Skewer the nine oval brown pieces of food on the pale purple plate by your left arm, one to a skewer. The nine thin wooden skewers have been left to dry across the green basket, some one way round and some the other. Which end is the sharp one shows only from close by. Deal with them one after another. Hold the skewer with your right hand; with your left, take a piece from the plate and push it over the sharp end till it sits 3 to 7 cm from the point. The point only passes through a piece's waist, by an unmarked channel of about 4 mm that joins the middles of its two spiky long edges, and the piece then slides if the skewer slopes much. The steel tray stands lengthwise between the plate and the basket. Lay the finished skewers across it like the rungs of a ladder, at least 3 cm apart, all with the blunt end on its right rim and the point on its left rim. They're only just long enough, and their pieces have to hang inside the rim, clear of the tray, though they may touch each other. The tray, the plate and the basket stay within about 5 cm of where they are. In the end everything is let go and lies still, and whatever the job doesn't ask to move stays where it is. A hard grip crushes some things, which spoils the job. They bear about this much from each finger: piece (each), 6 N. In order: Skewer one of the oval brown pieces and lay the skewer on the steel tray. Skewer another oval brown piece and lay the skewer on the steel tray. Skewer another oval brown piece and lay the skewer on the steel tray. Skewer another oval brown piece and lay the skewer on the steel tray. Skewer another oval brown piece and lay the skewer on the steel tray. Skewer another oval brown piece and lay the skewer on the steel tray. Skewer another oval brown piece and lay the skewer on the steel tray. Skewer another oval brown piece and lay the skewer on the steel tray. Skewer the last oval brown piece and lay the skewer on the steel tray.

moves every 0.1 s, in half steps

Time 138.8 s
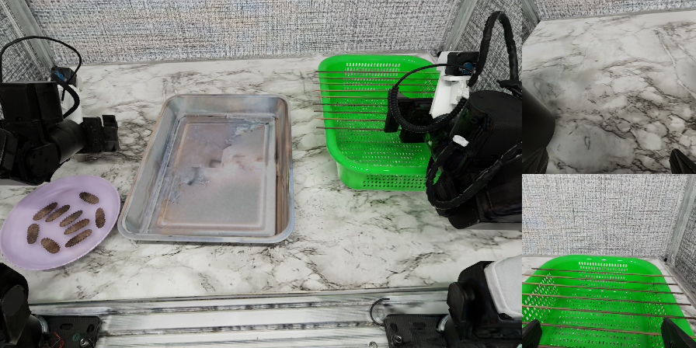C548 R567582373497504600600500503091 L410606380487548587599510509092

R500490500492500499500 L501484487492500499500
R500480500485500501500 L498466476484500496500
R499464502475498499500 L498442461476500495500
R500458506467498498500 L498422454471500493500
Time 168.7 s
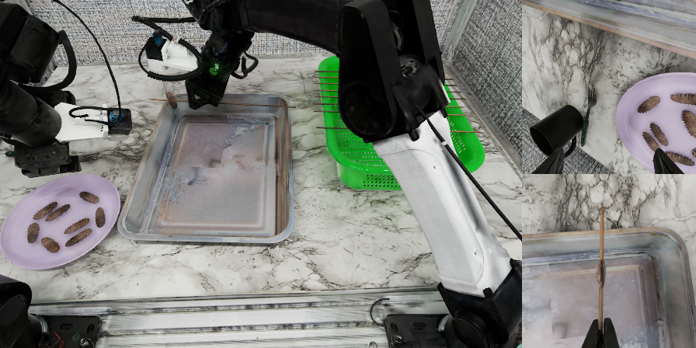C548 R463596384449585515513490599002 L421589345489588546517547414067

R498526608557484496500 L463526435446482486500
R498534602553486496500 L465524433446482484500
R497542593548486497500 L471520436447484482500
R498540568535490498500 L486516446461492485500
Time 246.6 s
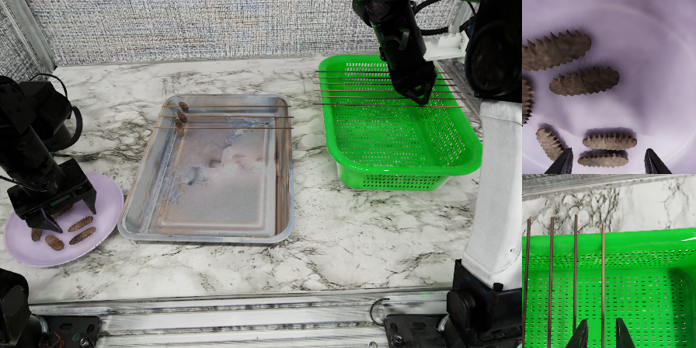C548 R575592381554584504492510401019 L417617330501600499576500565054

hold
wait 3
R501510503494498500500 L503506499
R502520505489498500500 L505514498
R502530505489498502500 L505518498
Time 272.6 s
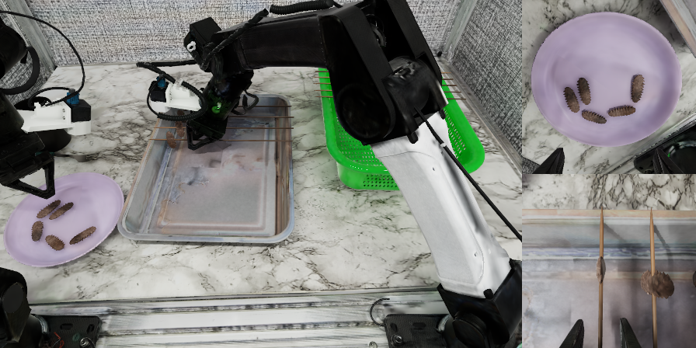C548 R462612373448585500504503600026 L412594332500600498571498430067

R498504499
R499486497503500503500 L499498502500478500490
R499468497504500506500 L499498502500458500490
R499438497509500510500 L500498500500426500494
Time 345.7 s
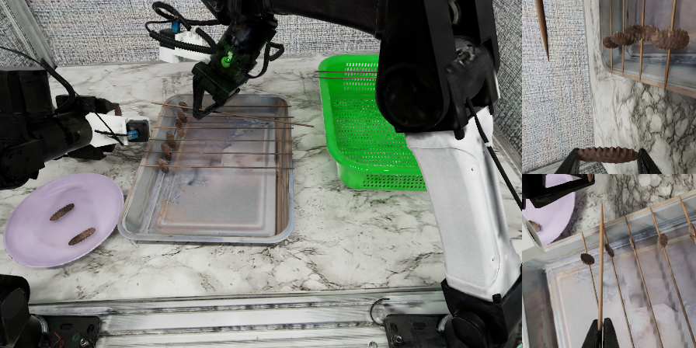C548 R469588364443581489528532590001 L430594373521545587496589455043

R467532496494500504500 L532486506515510495500
R463534495494498504500 L533492504513510494500
R462534494492498503500 L533494502513510494500
R463534495492498503500 L531494503511508493500
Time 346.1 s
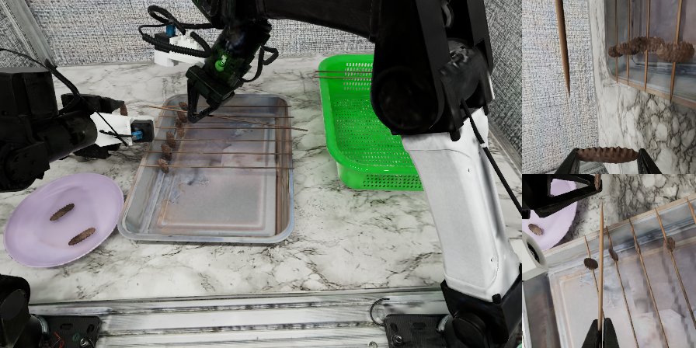C548 R467589363443581488529534590001 L432593373524542588495591458043

R468528499494498504500 L525492503510506495500
R474522501498498506500 L518492503508504495500
R478518502498498506500 L512492502508502495500
R480518503500498506500 L510494502508502495500
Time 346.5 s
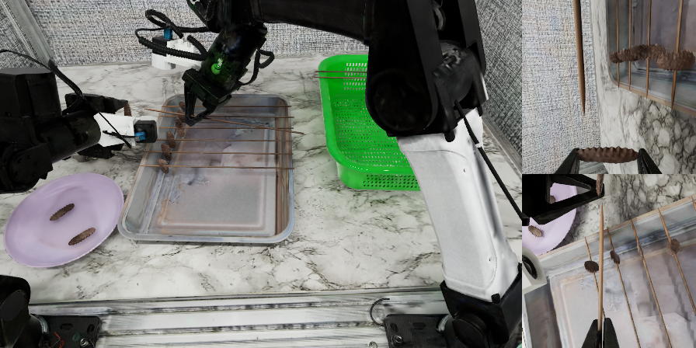C548 R466590363443581487530535589001 L434593373525541588494591459043

R480520501498496506500 L510496502507502494500
R480520501498496506500 L511496500506502496500
R485520499 L508496501506502496500
R490518498 L506492500506502496500
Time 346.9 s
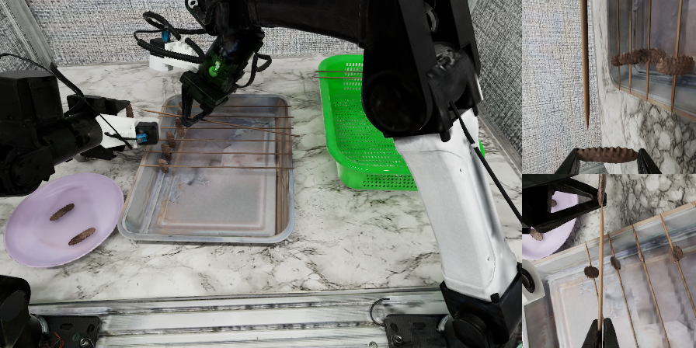C548 R464591363442580487528536589001 L435593373526540588494592460043

R494510500 L501494503
R498504499 L502496501
hold
hold
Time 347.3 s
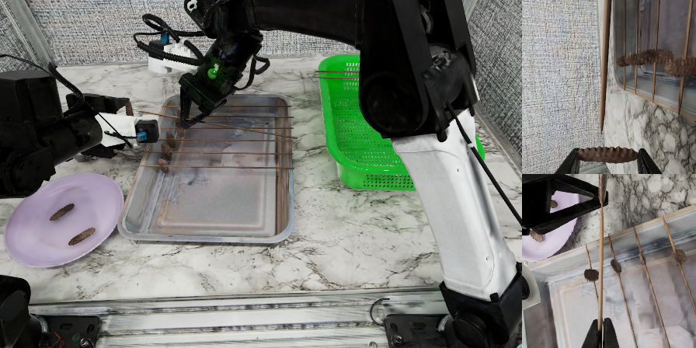C548 R463592363441579486527536589001 L435592374526537589496593463043

hold
R503504499
hold
hold
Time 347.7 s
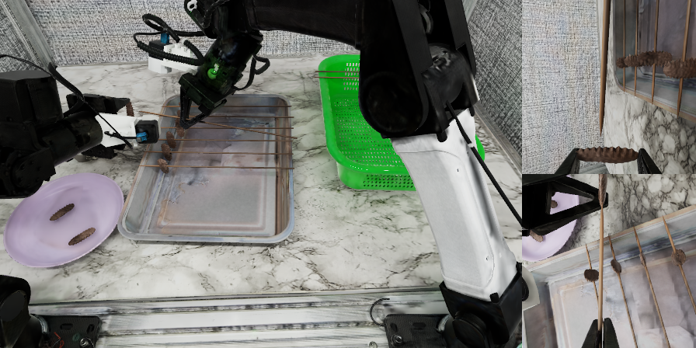C548 R463592363441579486527537589001 L435592374527537589496593463043

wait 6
L504500500501502509500
L510496497504506519500
L509496499504506519500
L502492501505502515500
L496488505505500508500
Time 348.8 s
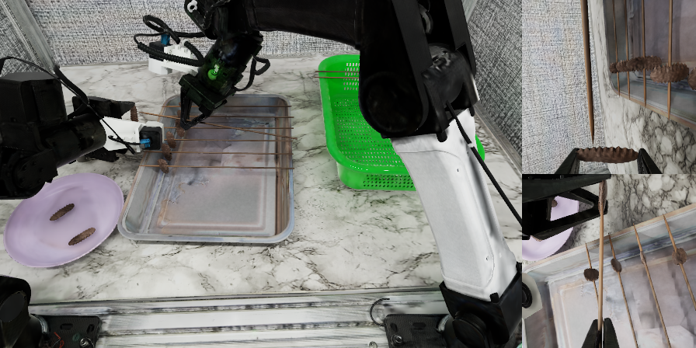C548 R463592363441579485527537589001 L437593373528539588490592462043

L495486507506498507500
L496486505504498506500
L496486505505498504500
L496486505505498504500
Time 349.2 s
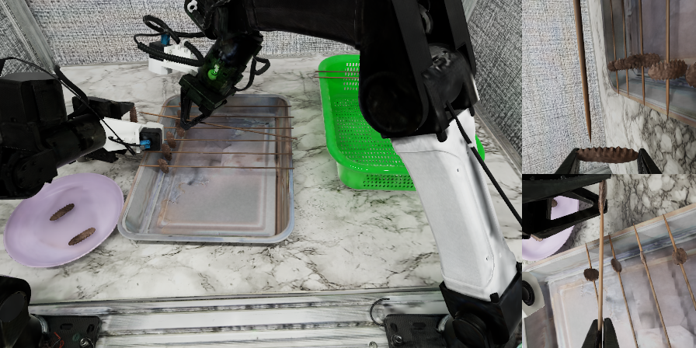C548 R463592363441579485527537589001 L437594373527540588488592462043

L498484506
L500486506
L500488504
L500490504
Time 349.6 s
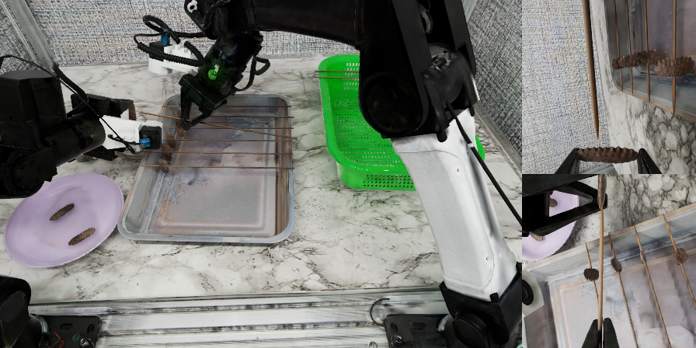C548 R463592363441579485527537589001 L436592373526538589487592464043

L501494503
hold
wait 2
L504500500
L509500499
